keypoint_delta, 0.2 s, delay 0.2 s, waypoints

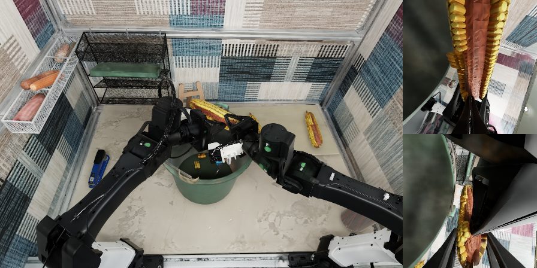R 88 534 460, -51 16 85, -18 -98 8, 47. L 61 529 448, 85 27 46, 8 -92 38, 0. Camera 885, 1 79 62, 100 -1 0

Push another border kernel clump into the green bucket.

R500501499492459502507546496 L496497497501500500501500499
